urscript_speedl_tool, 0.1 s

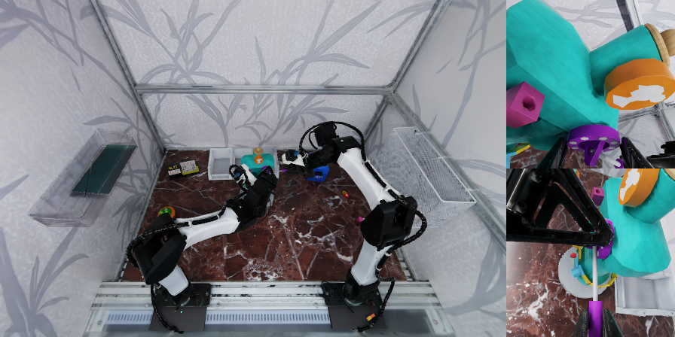R 138 620 502, -75 65 12, -7 -26 96, 10. L 54 624 492, 22 17 96, 49 -87 4, 42. Camera 887, 1 77 63, 100 -1 0

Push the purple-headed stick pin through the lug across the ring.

speedl(in_tool([0.013, -0.001, 0.014, 0.00, 0.00, 0.00]), a=5) # right
rq_move(255) # right
speedl(in_tool([0.000, 0.000, 0.000, 0.00, 0.00, 0.00]), a=5) # left
rq_move(168) # left
